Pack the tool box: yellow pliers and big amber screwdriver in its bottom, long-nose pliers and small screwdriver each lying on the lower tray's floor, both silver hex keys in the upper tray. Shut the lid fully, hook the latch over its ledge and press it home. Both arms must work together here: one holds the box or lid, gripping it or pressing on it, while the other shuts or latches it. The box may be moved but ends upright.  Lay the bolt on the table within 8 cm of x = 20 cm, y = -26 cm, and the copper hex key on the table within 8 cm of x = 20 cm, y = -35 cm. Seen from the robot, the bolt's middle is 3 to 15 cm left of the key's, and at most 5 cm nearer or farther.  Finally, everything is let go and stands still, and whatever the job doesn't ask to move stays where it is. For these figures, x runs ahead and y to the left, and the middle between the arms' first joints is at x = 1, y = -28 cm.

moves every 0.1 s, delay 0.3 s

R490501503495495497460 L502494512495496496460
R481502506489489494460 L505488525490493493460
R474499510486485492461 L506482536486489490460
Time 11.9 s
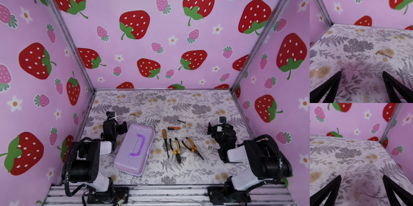C550 R598700374512528595599486491093 L439705378497549587600495506093

R468495513485482491481 L508486535483487489478
R467500510483480490490 L511502524477484490487
R466508506480480490500 L513513515474482491500
R467509504480479490500 L517517510474481492500
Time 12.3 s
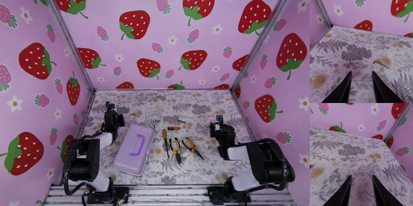C550 R594700376506536593598481501041 L440697389496552585599489511039

R466507504481478491500 L518517506475480494500
R466506504481478491500 L519518502476478496500
R465509503480477492500 L520519499476477498500
R465512501479477492500 L522523493477476500500
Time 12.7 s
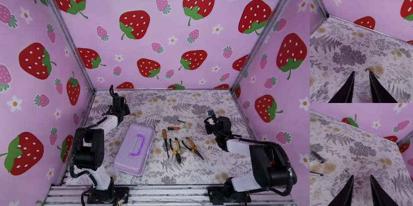C550 R584700380493551586594474523037 L447695400492567574595482526032

R465512499480476493500 L522526488477475502500
R465512498480476494500 L520529481479476505500
R464511498480476495500 L519530477480477507500
R464509497481475496500 L506523476485482507500
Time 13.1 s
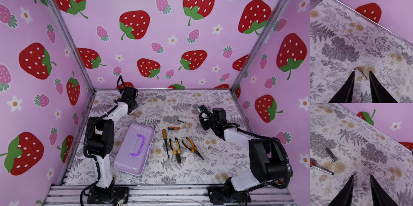C550 R575701384481565573585473546037 L458697405485580558588483545032

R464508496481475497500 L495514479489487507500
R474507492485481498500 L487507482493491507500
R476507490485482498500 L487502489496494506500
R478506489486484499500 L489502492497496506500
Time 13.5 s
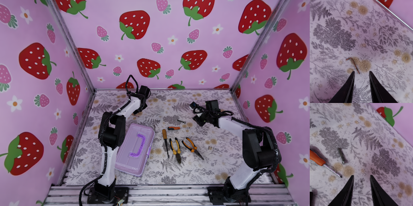C550 R564702388470577556571478567037 L468704403477587543579492560032

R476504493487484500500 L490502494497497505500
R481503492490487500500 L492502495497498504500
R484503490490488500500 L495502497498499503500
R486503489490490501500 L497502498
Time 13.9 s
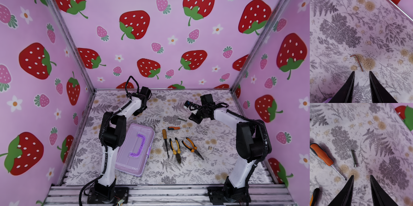C550 R558704389464583542559485580037 L467705401473588539576495564032

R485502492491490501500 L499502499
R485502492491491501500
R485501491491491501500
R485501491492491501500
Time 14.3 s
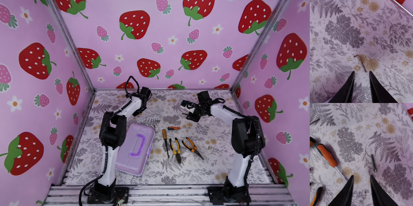C550 R554705390461586533551490585036 L465705400469588537576499565032

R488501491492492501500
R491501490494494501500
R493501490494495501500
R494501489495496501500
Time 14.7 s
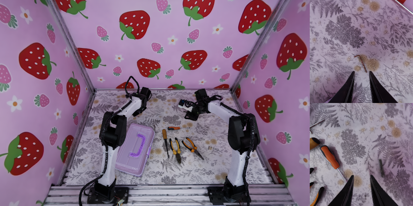C550 R551705391459587527545494589036 L465705399469588537576500566032

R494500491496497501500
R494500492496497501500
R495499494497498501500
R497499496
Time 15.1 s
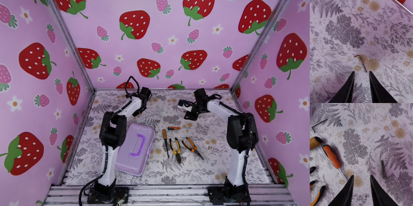C550 R551705390459588524543496590036 L465705399469588537576500566032

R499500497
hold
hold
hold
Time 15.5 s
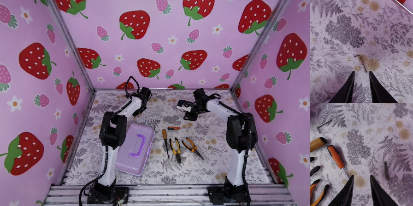C550 R549705388458588521541499591036 L465705399469588537576500566032

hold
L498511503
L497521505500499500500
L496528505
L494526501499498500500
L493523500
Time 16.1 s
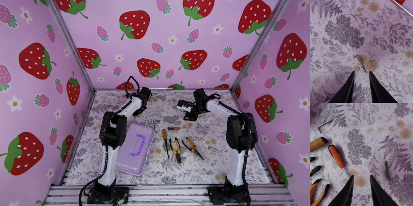C550 R549705388457588520541499591036 L465706401469587538576498566032

L494518501
L495518501
L494518499
L494518498
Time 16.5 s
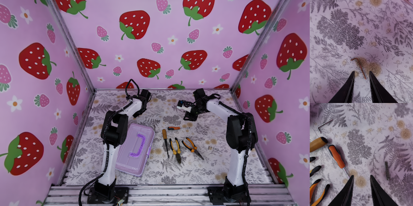C550 R549705388457588520541499591036 L464712402469587538575498566032

L494516498
L494516498
L495516498
L495514497497500501500
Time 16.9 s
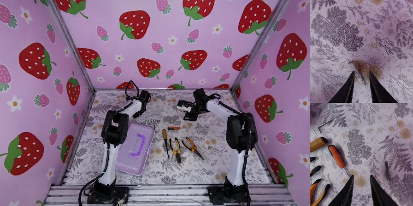C550 R549705388457588520541499591036 L464715404469587538574497567032

L496512496497500501500
L496509495
L496506496
L497505496
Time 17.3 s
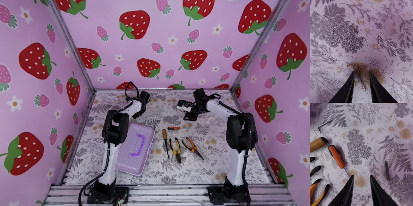C550 R549705388457588520541499591036 L463718404469587538574497567032

L497505496
L497505496
L497505496498500501468
L498504497498500500468
L499504497498500500488
L500503497
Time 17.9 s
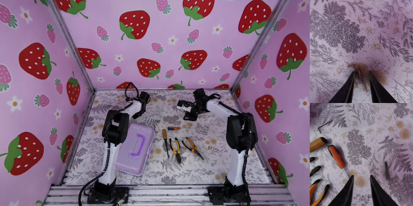C550 R549705388457588520541499591036 L463719404468587538574498567022

L500503497
L500503497
L500503497
L500503497
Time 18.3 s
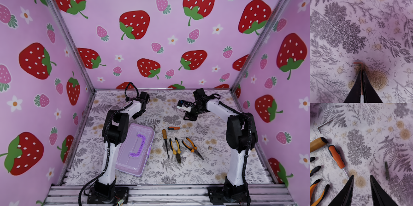C550 R549705388457588520541499591036 L462719404468587537574498568004

L500503497
L500503497
L500503498
L500503498
L500503498
L500503498
R508500509500499500500 L500488498
R517500519 L500473498
R520499524500498500500 L500464498
R525499528500497500500 L502450501
R526499526499496501500 L505439505505501499497
R525499525498495501500 L506432505506502499497
R518500516497495501500 L506439504507502499497
R515500510497495501500 L518445498508506499497
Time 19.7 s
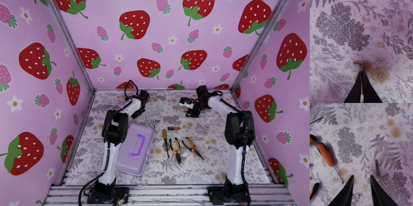C550 R555705396458588522541497591036 L462715401468589531574504567004

R512501506497496502500 L530450493508509499497
R513500510497496502500 L541451491508513499497
R509501508497497502500 L537455493508511498497
R507501503497498502500 L538458492508512498497
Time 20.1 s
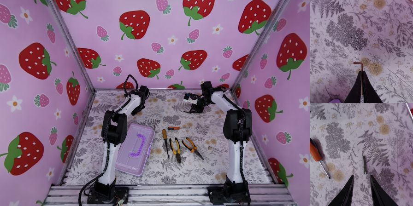C550 R562705403458588521538496592036 L463706401468590530575505566004

R504502497497498502500 L537459492509512498497
R501501496497498502500 L542457490510513497497
R501500497498499502500 L536459492510511497497
R500500498498499502500 L538461490509512497497
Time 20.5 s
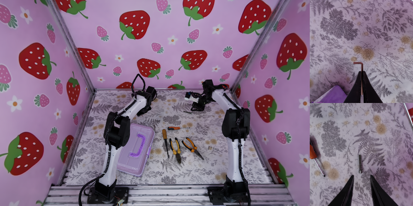C550 R564705406458589520536496593036 L474703396472590533582505556004

L537463488509512497497
L541464484508513497497
L536465487509511496497
L537464486509511496497
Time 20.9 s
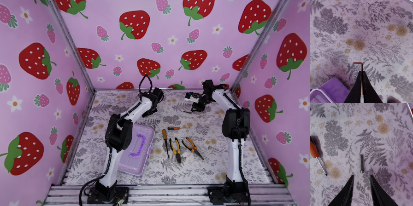C550 R564705405457588518535498594036 L484700392476590536589505546004

L535465484509511495497
L539465482509512495497
L535466485509510495497
L536466484510510494497
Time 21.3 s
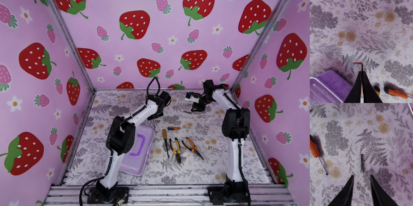C550 R564705405456588517535499594036 L494699385480590538593506535004

L534468481509510494497
L537469477509511494497
L534467483510509493497
L534468482510509493497
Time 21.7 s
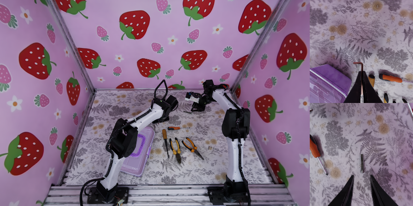C550 R564705405456588517535499594036 L503698378484591539597506525004

L533469480509509493497
L536470475509511493497
L532470480509509492497
L531470478509509492497
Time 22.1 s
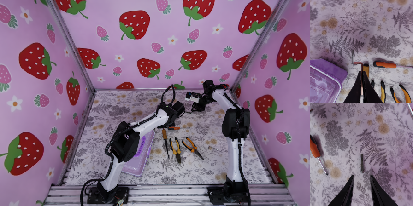C550 R564705405456588517535499594036 L512698370488591540599506514004

L530470477509509491497
L533471472508510491497
L530471477508509491497
L531473477508509491497
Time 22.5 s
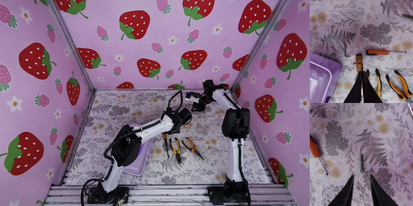C550 R564705405456588517535499594036 L519699360492591541600506504004

L530476476508510491497
L532478471508512491497
L529476477508510491497
L530479478508511490497
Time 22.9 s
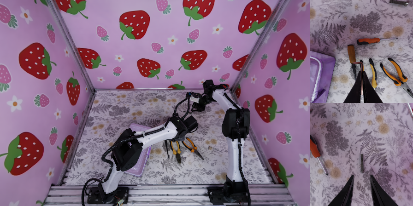C550 R564705405456588517535499594036 L526700351497591541600506494004

L531482478507512489497
L533487473507514490497
L532483478507512489497
L533485479506513488497
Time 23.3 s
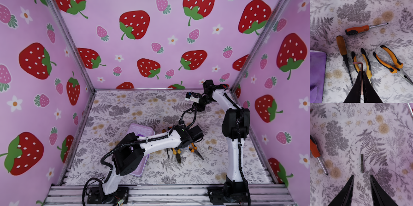C550 R564705405456588517535499594036 L531703341501591542598507482004

L531487481506513488497
L531489481506513489497
L532486481506513489497
L530481488506510488497
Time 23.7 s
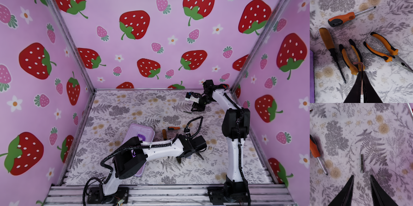C550 R564705405456588517535499594036 L536708333507591541595506470004

L526482492505508489497
L523483493505507489497
L523483493504506490497
L522484492504506490497
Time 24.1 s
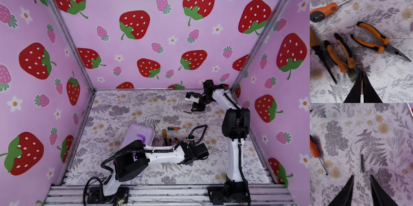C550 R564705405456588517535499594036 L540712326513591540591505459004

L522483493504505490497
L521484494504505491497
L520485494504505491497
L520485494504505491497
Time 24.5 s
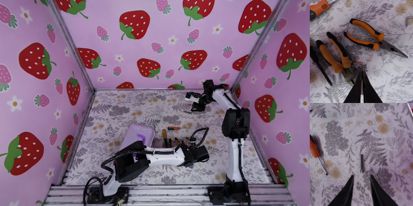C550 R564705405456588517535499594036 L542713324516591539589504455004

L518485495504504492497
L518484497504503492497
L517483499504502492497
L516483499504502492497
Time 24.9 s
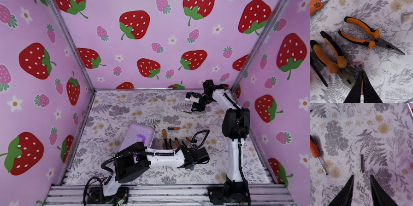C550 R564705405456588517535499594036 L543714322518590539587503451004

L516483499504501492497
L515483499504501492497
L513484500503501493497
L509485502503500494497
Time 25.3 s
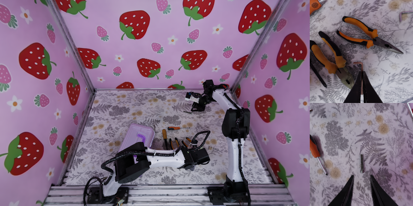C550 R564705405456588517535499594036 L544714322519590539587503450004

L506486504503500496497
L504487503502499497497
L502489503
L501492502
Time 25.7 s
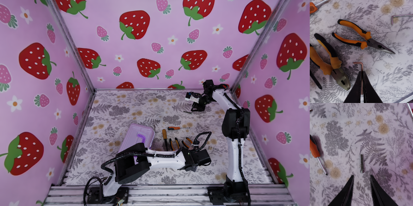C550 R564705405456588517535499594036 L547713321523589539586500449004

L501495502
L501497501
hold
hold
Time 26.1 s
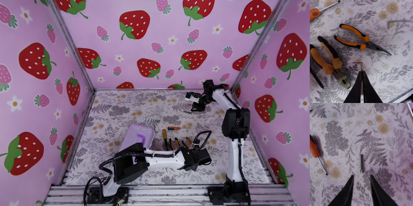C550 R564705405456588517535499594036 L548711322525588541586499449004

hold
L498502499
L499501500
hold
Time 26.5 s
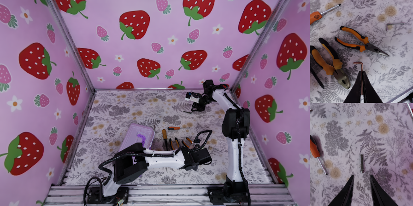C550 R564705405456588517535499594036 L548710322525587541586499450004

hold
hold
hold
R498512501500501500500 L501509500
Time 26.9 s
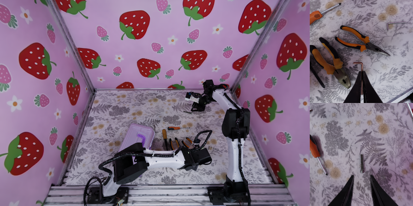C550 R564705405456588517535499594036 L548710322525588541586499450004

R496522502 L501516499
R495529502499502500500 L501521499
R497528499498503500500 L499522499
R496525499498502500500 L497526498
R494519499 L497527498
R493518500 L497529498
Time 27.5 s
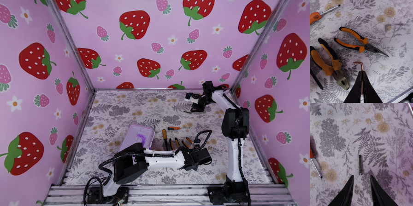C550 R564709407456588519536498593036 L549710322527587542586498450004

R493518497498501500500 L496529498499501503497
R494518496 L496527498499501504497
R494517496 L496524498499501504497
R494516496 L496521498499500503497
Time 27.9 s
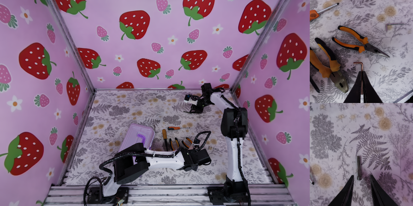C550 R563713408456588520537497593036 L549712322528587542586497450004

R494516496 L496520498499500503497
R495514495 L496520498499500503497
R496512494 L495520498499501504497
R497510494 L495518498499501504497
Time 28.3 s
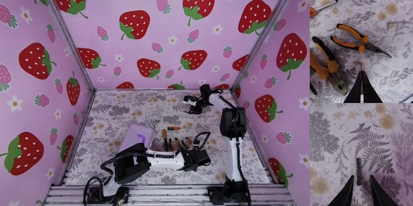C550 R562716409456588520537497593036 L549713322528586542586497450004

R497509493 L497512499
R497508493 L499504499
R497508493 L501500500500500500514
R498506494 L500500500500500500510
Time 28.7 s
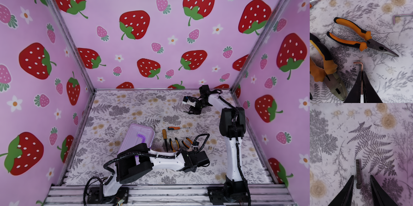C550 R562717409456588520538497593036 L548718322525588541586499450004

R498503497 L500500499500500500507
R500502498
R500502498
R500502498
